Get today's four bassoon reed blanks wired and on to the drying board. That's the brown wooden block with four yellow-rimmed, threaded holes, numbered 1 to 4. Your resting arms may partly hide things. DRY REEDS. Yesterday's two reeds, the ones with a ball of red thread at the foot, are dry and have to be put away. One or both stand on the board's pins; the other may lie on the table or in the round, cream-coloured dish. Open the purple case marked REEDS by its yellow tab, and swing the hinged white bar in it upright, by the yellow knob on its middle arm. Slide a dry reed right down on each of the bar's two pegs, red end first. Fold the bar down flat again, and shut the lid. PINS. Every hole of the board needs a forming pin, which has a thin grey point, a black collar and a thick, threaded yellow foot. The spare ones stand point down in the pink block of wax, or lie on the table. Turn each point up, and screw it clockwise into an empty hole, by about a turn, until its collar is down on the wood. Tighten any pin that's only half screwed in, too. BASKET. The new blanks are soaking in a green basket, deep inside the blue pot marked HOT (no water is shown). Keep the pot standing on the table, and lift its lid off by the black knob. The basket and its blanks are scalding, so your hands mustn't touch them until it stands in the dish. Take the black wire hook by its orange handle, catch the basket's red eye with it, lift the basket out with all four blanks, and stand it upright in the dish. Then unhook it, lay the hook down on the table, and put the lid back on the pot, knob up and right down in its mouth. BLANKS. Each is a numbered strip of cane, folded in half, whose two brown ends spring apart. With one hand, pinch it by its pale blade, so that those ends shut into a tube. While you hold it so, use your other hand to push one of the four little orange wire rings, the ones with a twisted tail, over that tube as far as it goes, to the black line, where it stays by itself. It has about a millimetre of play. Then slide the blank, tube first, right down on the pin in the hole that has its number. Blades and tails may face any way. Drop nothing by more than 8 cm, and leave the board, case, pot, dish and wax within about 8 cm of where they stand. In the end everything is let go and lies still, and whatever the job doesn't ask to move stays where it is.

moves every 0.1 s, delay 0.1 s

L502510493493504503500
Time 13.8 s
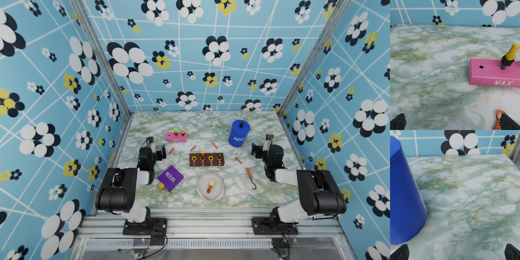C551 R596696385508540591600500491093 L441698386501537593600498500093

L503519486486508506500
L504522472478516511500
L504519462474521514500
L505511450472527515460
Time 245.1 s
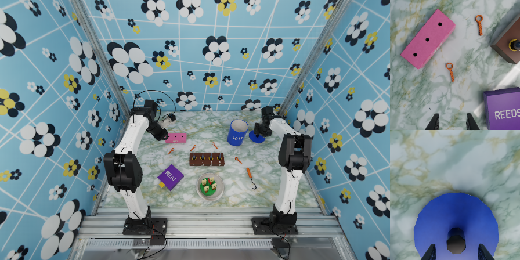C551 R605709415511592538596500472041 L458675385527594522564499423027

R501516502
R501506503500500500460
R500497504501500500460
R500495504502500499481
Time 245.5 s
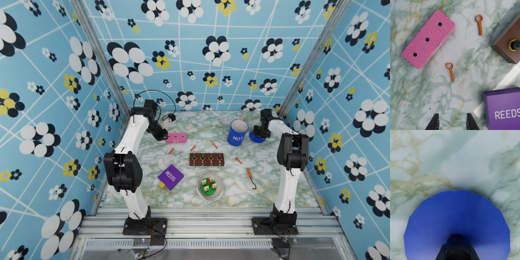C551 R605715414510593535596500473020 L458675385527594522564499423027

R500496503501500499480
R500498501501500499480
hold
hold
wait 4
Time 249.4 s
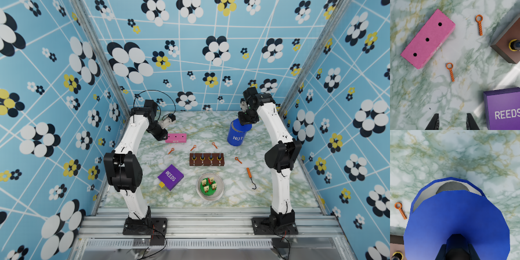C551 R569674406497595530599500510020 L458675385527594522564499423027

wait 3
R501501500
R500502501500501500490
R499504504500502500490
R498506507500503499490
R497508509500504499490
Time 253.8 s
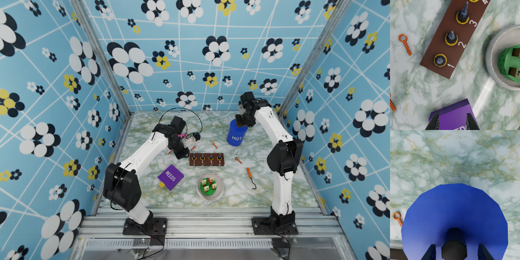C551 R567680408497594535600500508041 L490682358535593511542495409027

R457456495513482498483 L542523445507510496500
R438461494515475499483 L534524452508508498500
R425489489509472502490 L520521466507504499500
R415515486503470504500 L512516477506502500500
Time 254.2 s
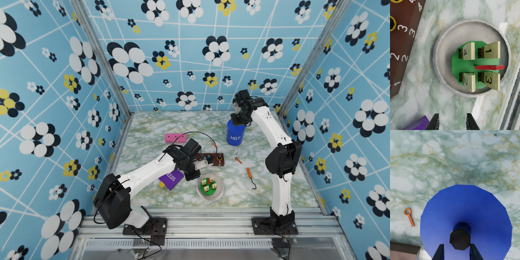C551 R556673406496591542598495521025 L502691335537593507526496404027

R430546481494474502500 L506507492505500499500
R449565482489480500500 L504502501504498499500
R471577484486486497500 L503498504503498498500
R486581485485491495500 L503498503503499499500
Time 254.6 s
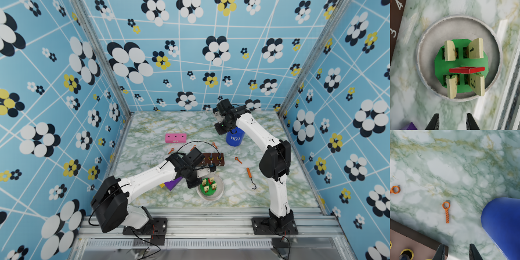C551 R535686399487593533589497545024 L504694331537592508525498403027

R496560488488494496500 L502499502
R499540493492496498500 L502499502
R497518498497497501500
R496508500499497502500
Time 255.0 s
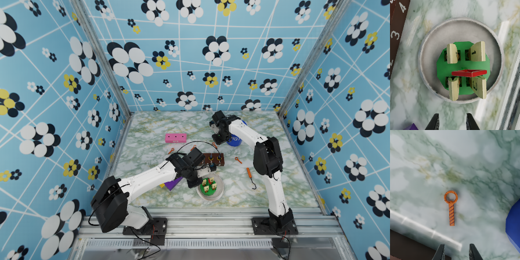C551 R536705394492598519587498548024 L505694331538592510525500403027

R495504500499497502500
R496503500499497502500
R496503499498497502500
R496503499498497502500
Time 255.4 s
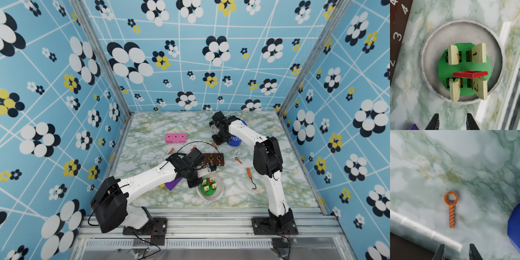C551 R535706394492598519587498549024 L505694331538592511525501403027

R496503499
R497502500
R498500501
R499498501
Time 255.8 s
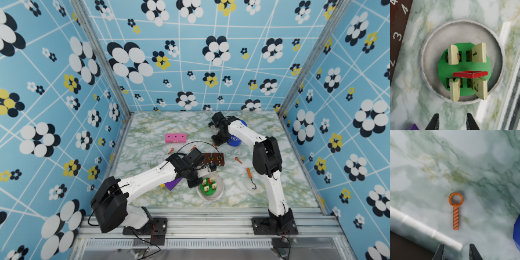C551 R534707394490598518586500551024 L505694331538592511525501403027

R500497500
hold
hold
hold
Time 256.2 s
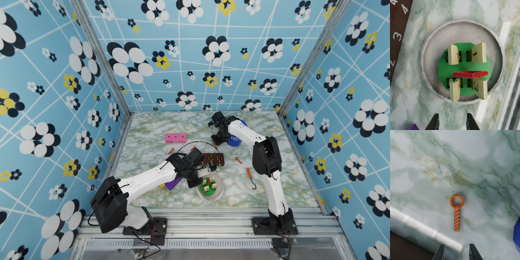C551 R534707394489598518586500551024 L505694331538592511525501403027

hold
hold
R500501502501501500500 L502502501500498499500
R499503503 L504503502500497499500
R498507505 L508507503501495499500
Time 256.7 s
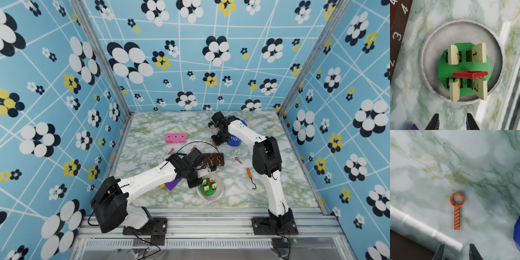C551 R534707394490598517586500551024 L505694331538592511526501403027

R498512506502501500500 L511510505501495499500
R497517507 L511515505501495499500
R497520507 L510519506500496500500
R499524505 L509521506
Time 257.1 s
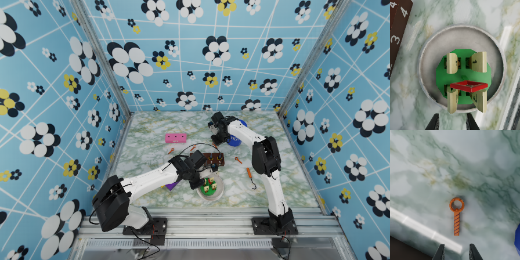C551 R533709395489598518586500551024 L507697331539591513529501404027

R500526504 L510520506
R501524503 L508518505
R501521502 L507516504500499500500
R501516501500501499500 L505513504
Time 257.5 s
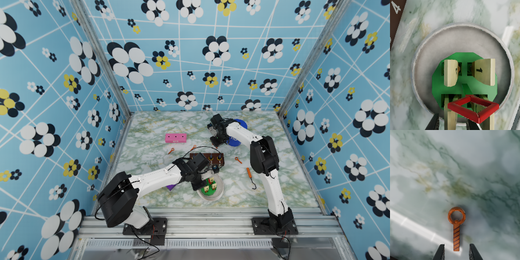C551 R533714396489598518586500551024 L509702332538592513530500405027

R501514501 L503510503499500501500
R502511500 L502508502
R502509500 L501506502
R502508500 L501505502
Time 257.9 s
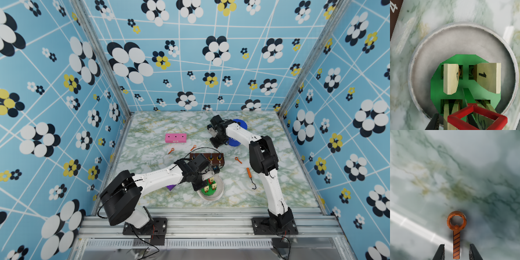C551 R533716396489598518586500551024 L510704332538592512530500405027

R502508500 L501504502
R502508499 L502504502
R502507499 L501503502
R502506499499501499476 L501501502500500500472
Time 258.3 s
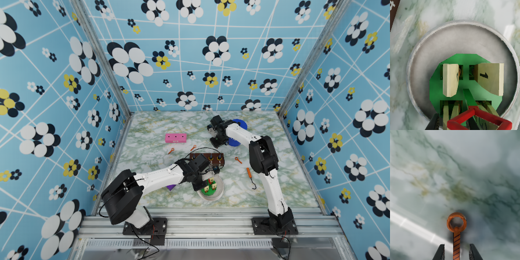C551 R533717396489598518586500551024 L510705332537592512530500405027

R501503500499501499476 L502498502501500500472
R501501500500501500492 L502498501501500500490
R501501501500501499495 L501498502501500500492
R501501500500501499495 L501498502501500500492
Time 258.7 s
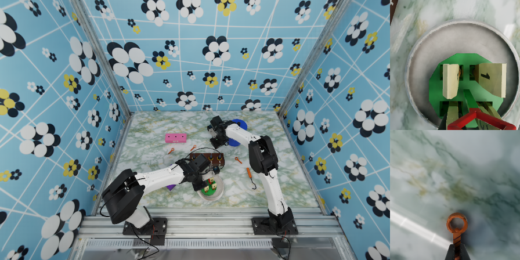C551 R533718396489598518586500551006 L510706332537592511530500405008

R501501500500500499495 L501498502501500500492
L501498502
L501498501
hold
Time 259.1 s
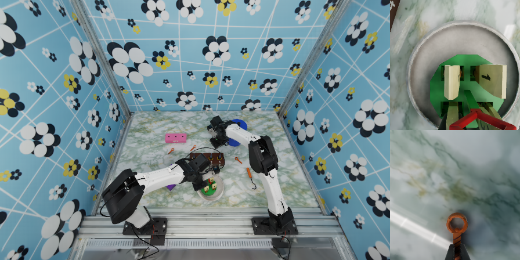C551 R533718396489598518586500550006 L510705332537592512530500405008

hold
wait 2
R500498500499500500495 L498498498499500501492
R499496500 L496496496498500502492
R492488503501504506495 L495488495497500502492
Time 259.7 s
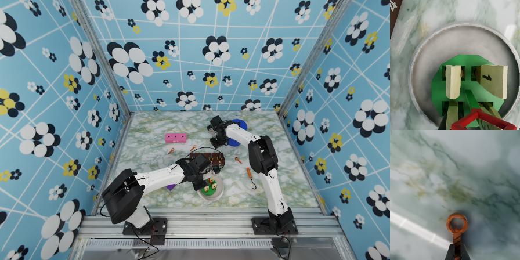C551 R533718397490598518586500550006 L510705333537592512530501405008

R486479506503508511495 L494481494497500502492
R473466514507515522495 L493470494496498500492
R461454522511521532495 L493462494495496498492
R450439526513526543495 L488453498491488492492
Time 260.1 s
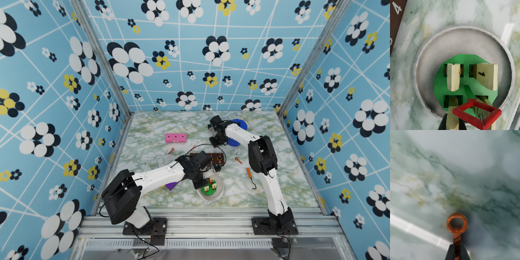C551 R531717398486597521591504542006 L510699333535593511531500405008

R443425529515528551495 L483450501487480487492
R438411528514526558495 L473445509482470480492
R436403525513524562495 L470441514479463474492
R436395515510517565495 L470434521480460467492
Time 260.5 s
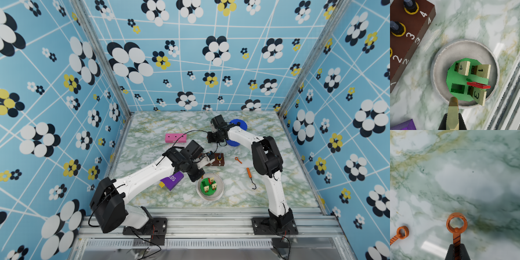C551 R520710404460584536592537515006 L505683337546588513549487414008

R438390505507511567495 L473430524482459462492
R442382490504503567495 L474427530485461457492
R446375478503496567495 L475424537488463454492
R453374461502489563495 L473422547493466451492
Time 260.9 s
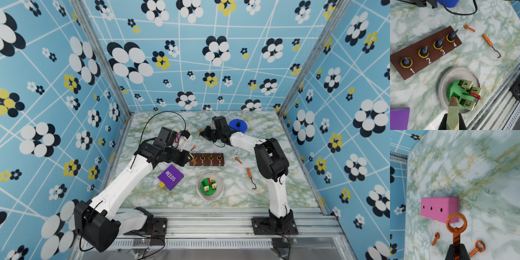C551 R506695405431554547561579499006 L493664348565571528572455448008

R460375449502483560495 L470419554497468449492
R467391446502482549495 L465427558501473449492
R473405448503483539495 L461435559503478450492
R478425459505487527495 L462460553502485454492
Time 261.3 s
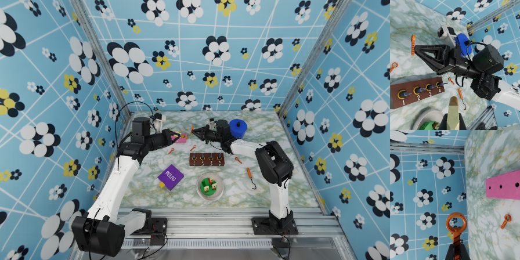C551 R493675393409516539514599493006 L478642370573535558555419480008

R482440468506490518495 L464479549501491458492
R486449477508493512495 L472504536500498463492
R490456482508495509495 L477516525500503468492
R493458485509496508495 L488526511499506473492
